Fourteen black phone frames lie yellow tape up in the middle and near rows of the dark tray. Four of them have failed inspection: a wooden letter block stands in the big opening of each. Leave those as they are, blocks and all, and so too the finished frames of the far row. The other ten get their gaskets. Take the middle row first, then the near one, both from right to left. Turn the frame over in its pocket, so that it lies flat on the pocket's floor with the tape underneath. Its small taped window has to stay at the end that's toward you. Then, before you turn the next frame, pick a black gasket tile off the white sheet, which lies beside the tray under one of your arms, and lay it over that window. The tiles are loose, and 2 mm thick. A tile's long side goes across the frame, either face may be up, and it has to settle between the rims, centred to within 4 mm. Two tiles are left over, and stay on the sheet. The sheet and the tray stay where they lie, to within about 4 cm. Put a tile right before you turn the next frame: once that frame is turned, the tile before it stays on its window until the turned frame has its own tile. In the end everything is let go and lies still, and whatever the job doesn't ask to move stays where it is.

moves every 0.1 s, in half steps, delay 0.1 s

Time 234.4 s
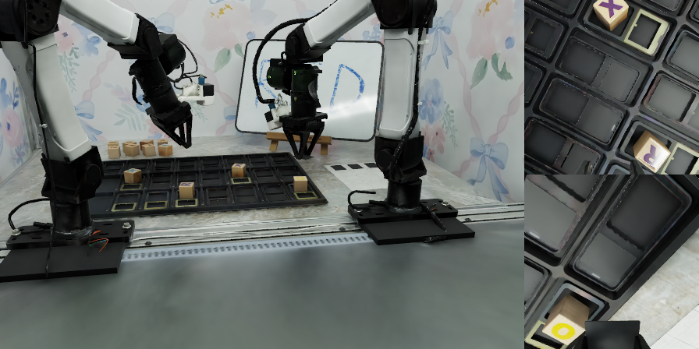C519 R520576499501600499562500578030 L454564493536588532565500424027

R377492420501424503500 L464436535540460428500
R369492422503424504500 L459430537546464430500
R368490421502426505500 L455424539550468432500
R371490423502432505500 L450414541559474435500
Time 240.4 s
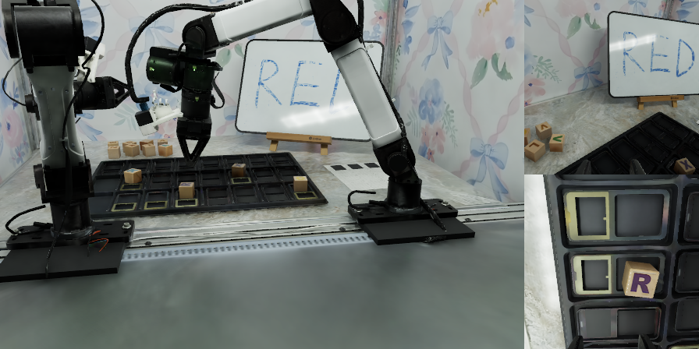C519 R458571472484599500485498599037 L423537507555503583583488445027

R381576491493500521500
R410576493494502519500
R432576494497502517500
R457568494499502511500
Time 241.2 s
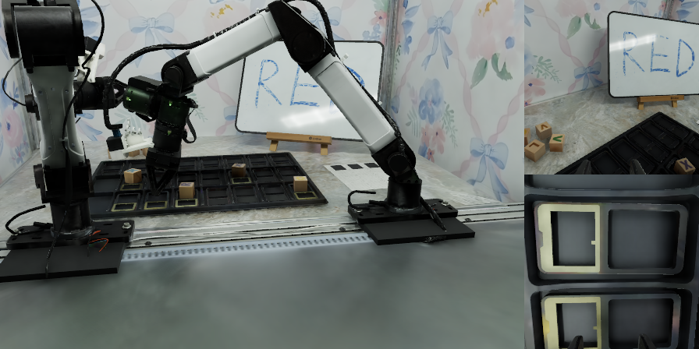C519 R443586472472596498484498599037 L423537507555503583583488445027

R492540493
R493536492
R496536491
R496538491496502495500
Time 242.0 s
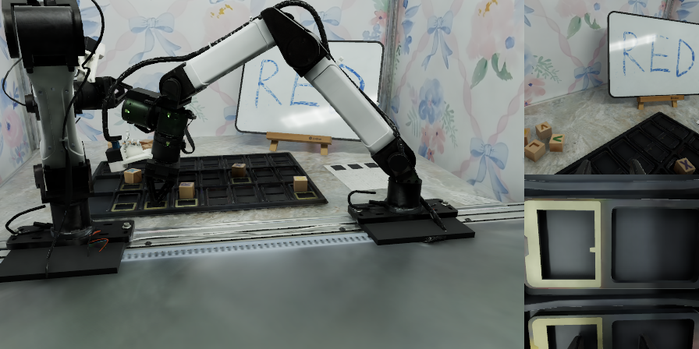C519 R442591471474596497485499599037 L423537507555503583583488445027

R496498500
hold
hold
hold
R499498502500500500463
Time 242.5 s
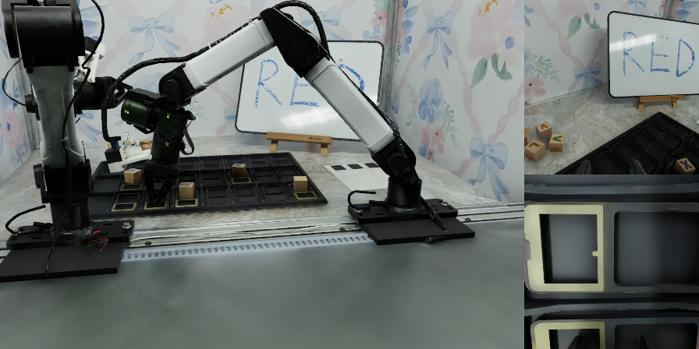C519 R442591471473596496485500599036 L423537507555503583583488445027

R499498502500500500463
R499498502500500500483
R499498502500500500490
R499498502500500500490
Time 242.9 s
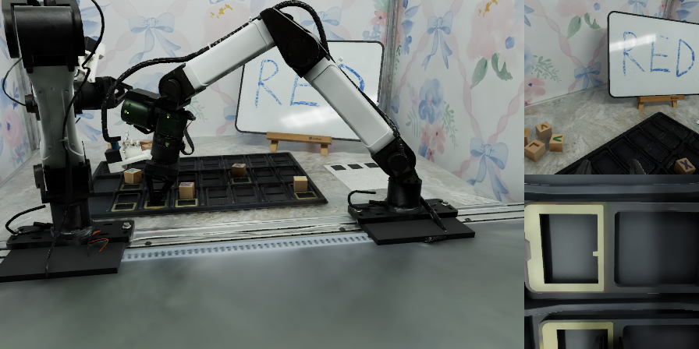C519 R442591470473596496485500599011 L423537507555503583583488445027

R499498502500500500489
hold
hold
R502480501
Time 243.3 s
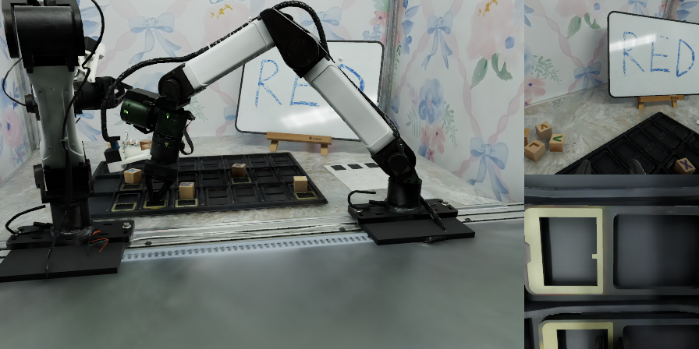C519 R442591471473596496485500599011 L423537507555503583583488445027

R502462501
R502418501
R506382501500502504490 L500498500
R525368505494510524490 L513496498503506499500
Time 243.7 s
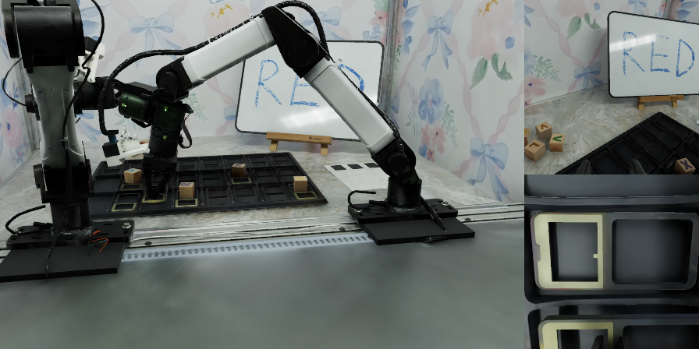C519 R441585471474596496485500599011 L423537507555503583583488445027

R548364508486518545490 L526496494504512497500
R562368512481524563490 L545492489505520496500
R544374524480530581490 L561488486507528495500
R525380525481528592490 L582480480510538494500
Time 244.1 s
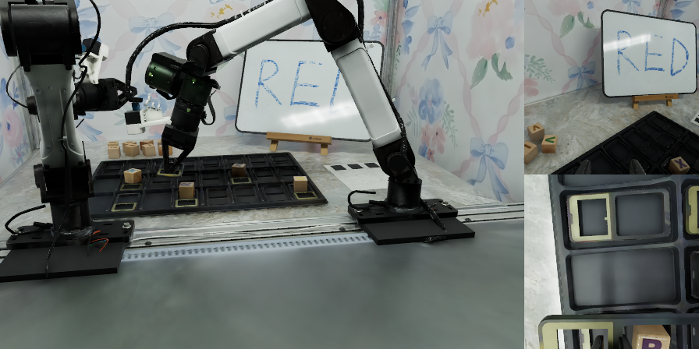C519 R454570472456590492495506600011 L428537506560501580579488440027

R520386522480524597490 L597478474511546492500
R521378521482518602490 L609474469511554492500
R521364523484516606490 L610472467511558492500
R526350524490510609490 L608470466511558492500
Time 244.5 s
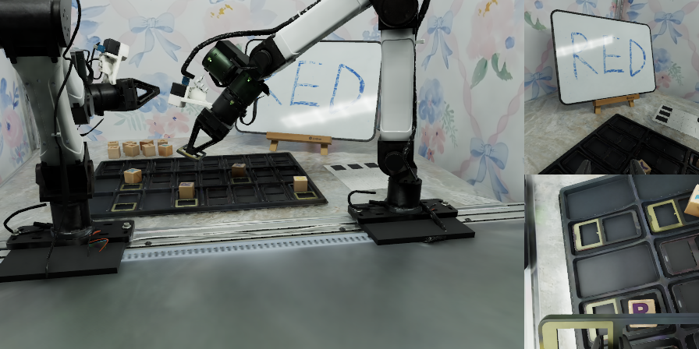C519 R464562475425566492505517598011 L444537503578497562561486422027

R534342521496506610490 L604462469514558492500
R542340519502500607490 L596454471516554493500
R550342517509498603490 L591454473516552493500
R550348512516494594490 L581458474515548494500
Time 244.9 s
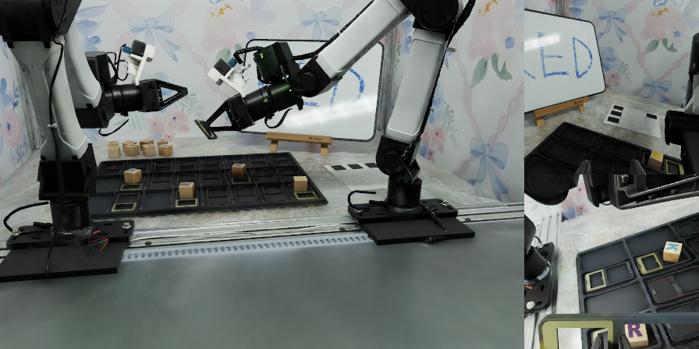C519 R472549480404529495503525597011 L460535499593493537536485408027

R553356507521492585490 L575464476512544495500
R547372499523492570490 L565468482511536497500
R542390494522492556490 L560470483508530498500
R538412489521494544490 L549476491506520497500
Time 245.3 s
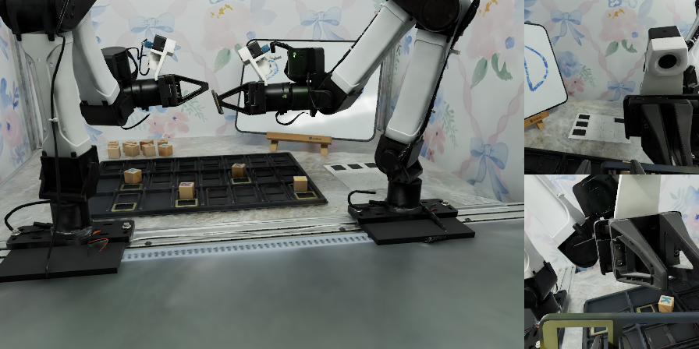C519 R477536482400499495494519598011 L472532496598490517516489402027

R539428492518496538490 L543482497504512497500
R532450493514498528490 L531486501
R523464492510498519490 L523484508
R516476493507500513490 L514488512
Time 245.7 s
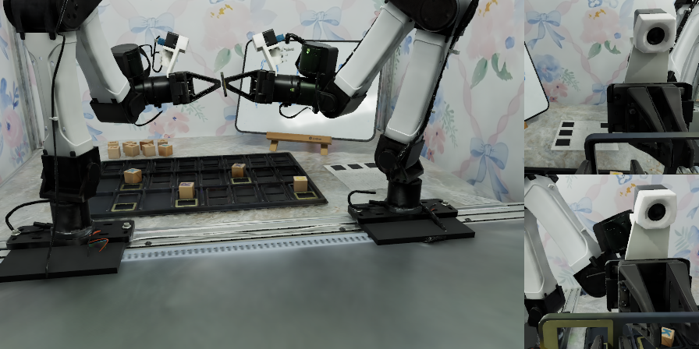C519 R480529482401487492490512599011 L477531494599490510509490401027

R513484493504502509490 L509490512
R514488496505502507490 L506492510
R513490498503502506490 L504492509
R510490499503502506490 L504492509
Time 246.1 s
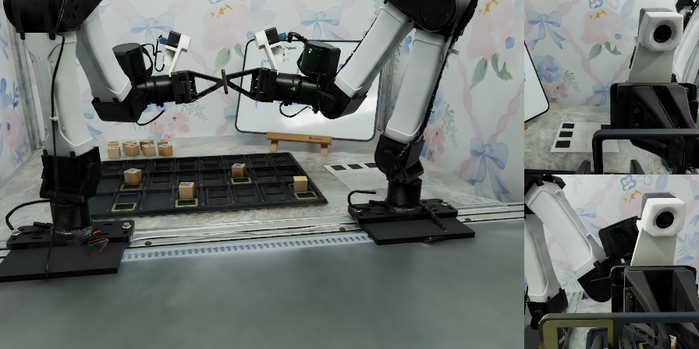C519 R481528482402485491489511599011 L478531494599490511510489401027

R507488499502502505490 L504492509
R505490498 L503492506
R503494499 L503496504
R502496501
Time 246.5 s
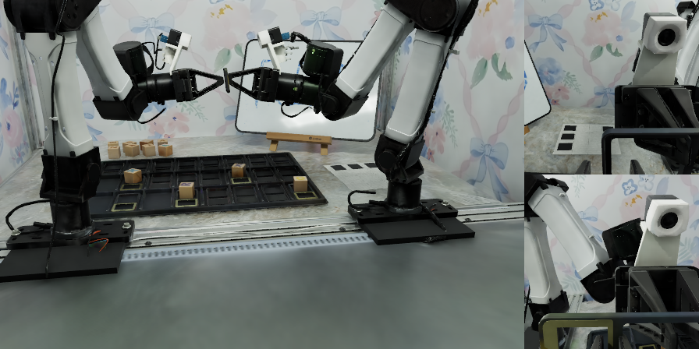C519 R482527481402483491489510599011 L478530495599489511510490401027

hold
hold
hold
L509498500500500500495
L516498500500500500495
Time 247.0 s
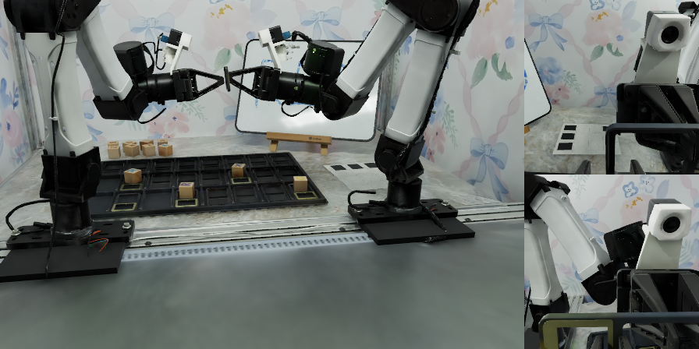C519 R482527481402483491489510599011 L478530495599489512510490401025

L521498500
L518498501
L510500503
L503500504
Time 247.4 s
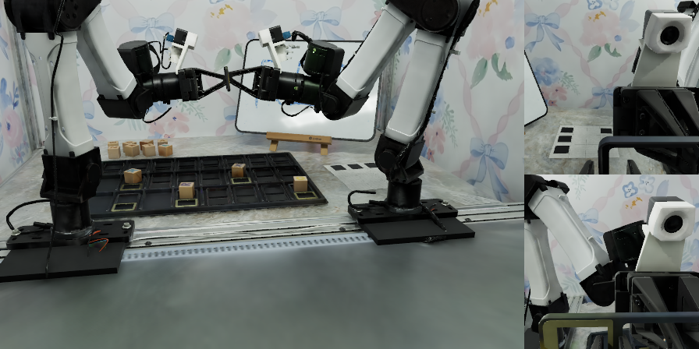C519 R482527481402483491489510599011 L482529495599489511510490401022

hold
hold
hold
hold
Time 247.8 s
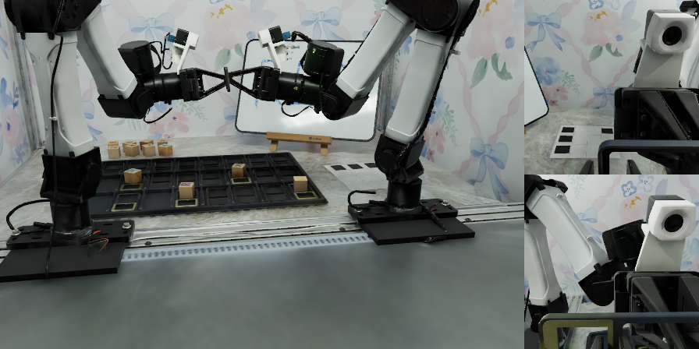C519 R482527481402483491489510599011 L482530495599489511510489401022

L500498500502500501478
L500498500502500501478
L498498499502500501493
L498498495
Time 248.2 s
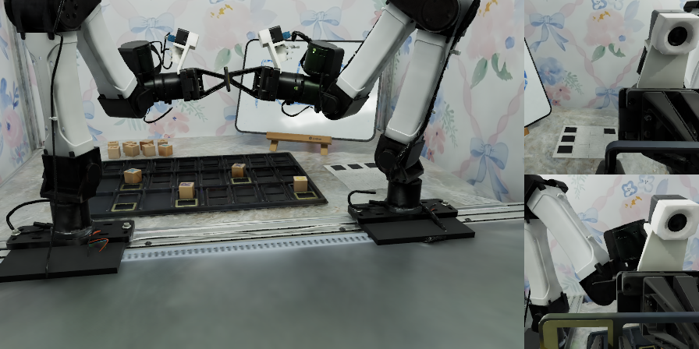C519 R482527481402483491489511599011 L482530496599490513512489401005

L499498493
L498498495
L500498496
L500498496
L500498496
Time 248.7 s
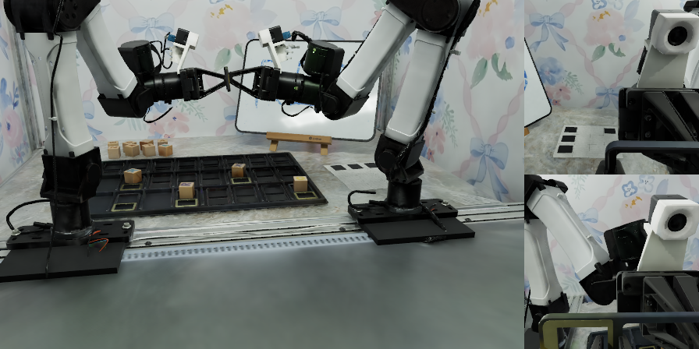C519 R482527481402483491489510599011 L482529496599490513512490401005

hold
hold
hold
hold
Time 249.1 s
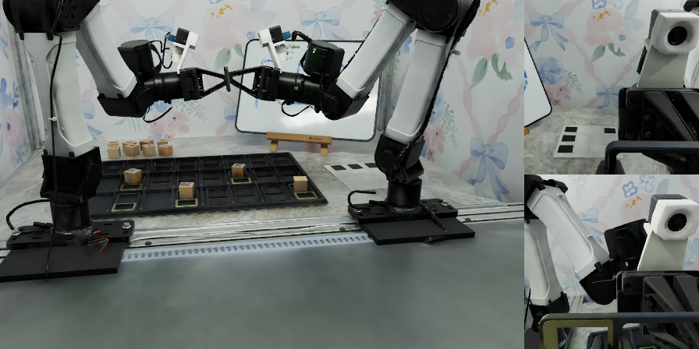C519 R482527481402483491489510599011 L482529496599490513512490401005

hold
R499500502500502500521
R499502502500502500521
R499500502500502500518
hold
R501502494 L500500504
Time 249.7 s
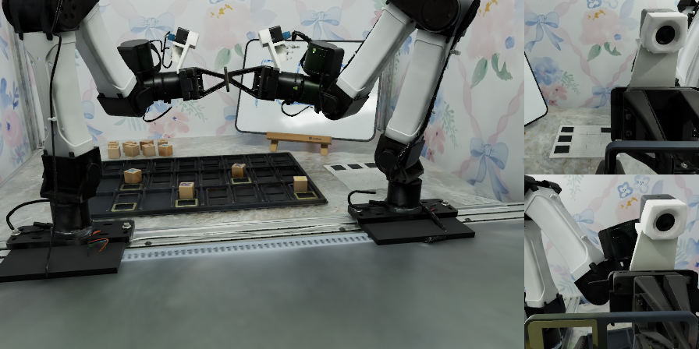C519 R482527482402483493491511599031 L482529495599490510510491401005

R501502494 L500500504
R518500496 L500500504
R537498500503496499500 L500500504
R570504510496504495500 L500500504
R595508519491512492500
R593532527478526483500 L490512501496488503496
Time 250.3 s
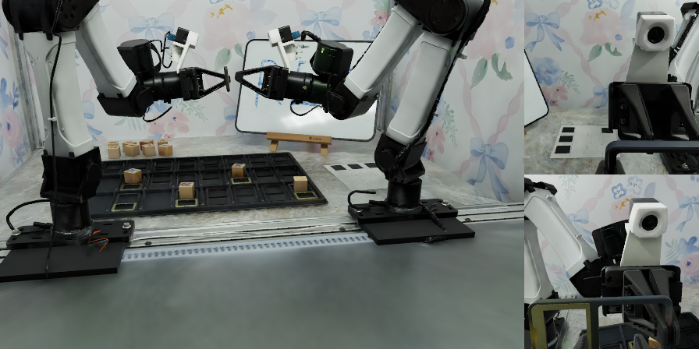C519 R491526486401483500498511599031 L482529495599490511510491401005

R577556538466536474500 L479524500493478505496
R564582550453544465500 L468540496488466514496
R561602566446552458500 L460550498485460519496
R565614576441558453500 L453564501482454529496
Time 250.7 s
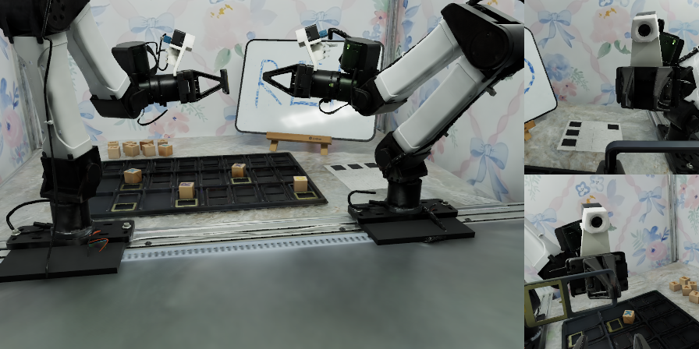C519 R504530492403493523521522595031 L478531492597493523522490403005

R569620577440558451500 L449582506477452537496
R573610575444558448500 L445596508473452549496
R576598572449556448500 L441606508468454558496
R580588570452550446500 L435618502464460569496
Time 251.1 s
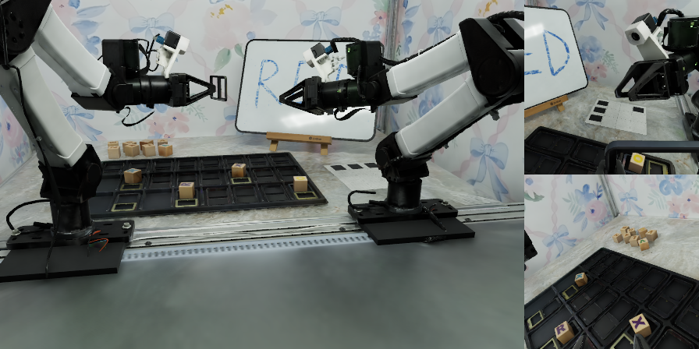C519 R515545504416524549555536575031 L472536491589509544544491411005

R584590567452548446500 L433620497463466578496
R585590566452542443500 L431612491465476583496
R583586560453538441500 L429608483465486588496
R583578560454532442500 L430606474464496590496
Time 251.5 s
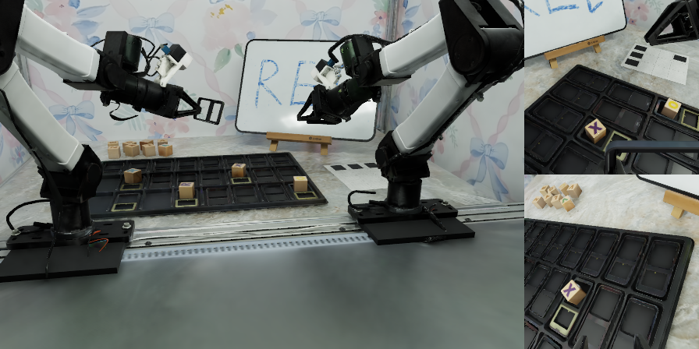C519 R526557514439555556578535552031 L464547493574540554560497420005

R583572560455528441500 L432602469464506590496
R585566557456522443500 L433596465464516590496
R582564555456516443500 L432588462465522588496
R577562547456512448500 L435578461465528583496
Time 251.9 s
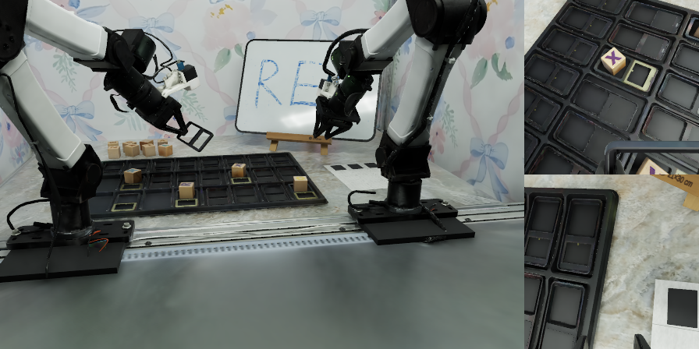C519 R539571527471585543594518529031 L454561491547577543556512418005

R572560540457508451500 L435570461465534579496
R554560523466504463500 L438562463465538575496
R540562511476500473500 L440556464465540570496
R523556497485498485500 L445558467465540563496
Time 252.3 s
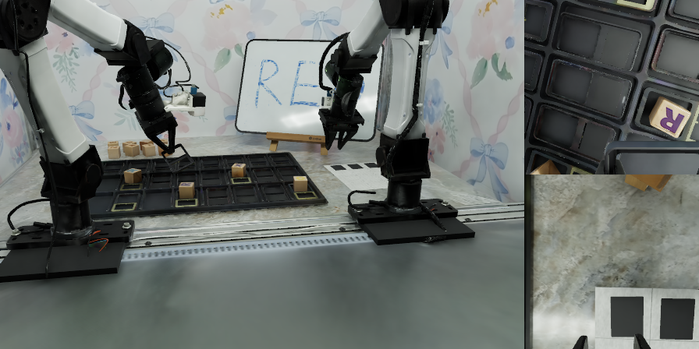C519 R548581533492596527597502523031 L447570489520595525537516408005

R512546500492498493500 L447562468466538557496
R503532502 L458570472472530542496
R502528501 L470572476480522528496
R500520500 L481562480487514516496
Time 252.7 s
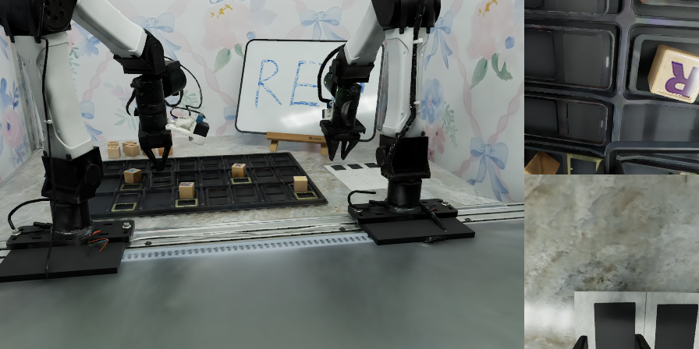C519 R549586533495597524597500524031 L442579487502599512520512403005

R500514500 L486556481489508508496
R500512500 L493542484491504504496
R499512497 L495532488492502502496
R500512496 L496524486492502502496
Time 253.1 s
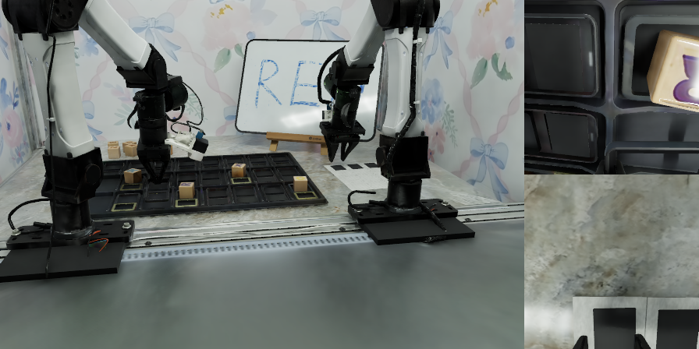C519 R549587533494597525597500524031 L441586487498599511516511402005

R500510496 L494518483491502504496
R500506496 L493516480489502503496
L492514477489502503496
L493514476487502502496
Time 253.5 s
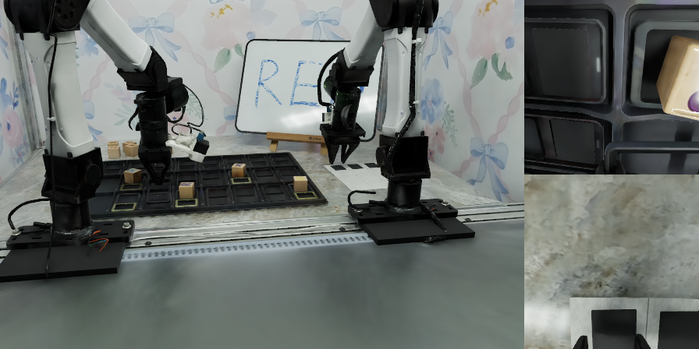C519 R549588533495597523597499524031 L441586488499599513516513402005

L491514475486502504496
L492512477487502502496
L495510481490500501496
L496504486493500501496
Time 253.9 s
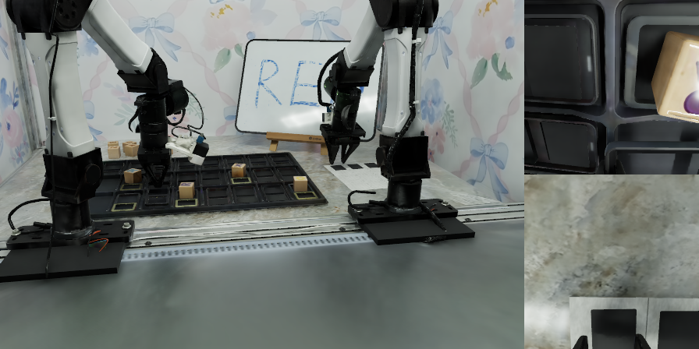C519 R549588533495597523597499524031 L440588486497599510515510402005

L500502491
L500500496
hold
hold
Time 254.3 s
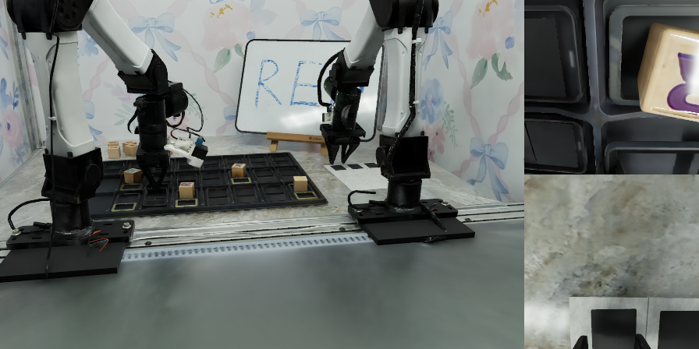C519 R549588533495597523597499524031 L440588485497600507515508401005

hold
hold
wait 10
R501508503500500500513 L501498503502500501523
R503516504500500500513 L501498503502500501523
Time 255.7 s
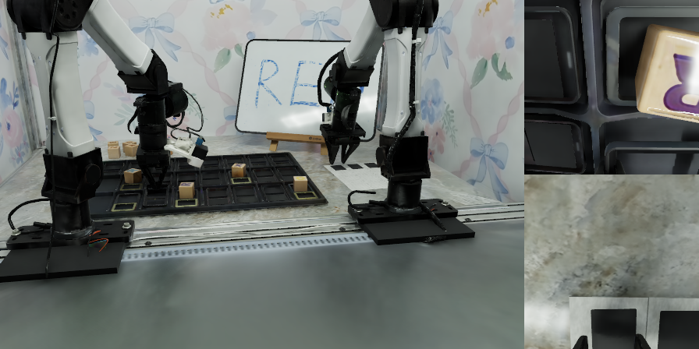C519 R549588533495597523597499524036 L440588485497600507515508401010

R503520504500500500507 L501498503502500501517
R502520505
R499510506
R498504508
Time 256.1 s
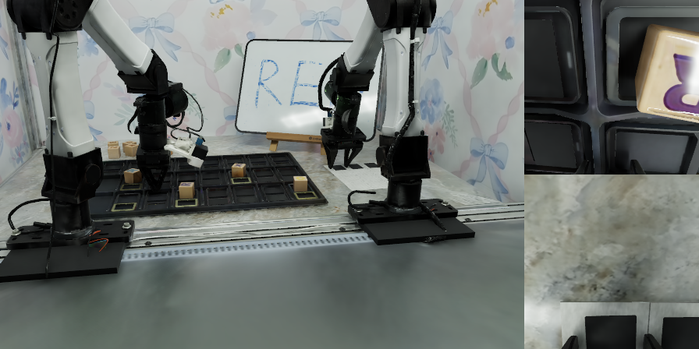C519 R550592532495597522597499524043 L440588485497600507515508401027

R499502506
R500502504
hold
hold
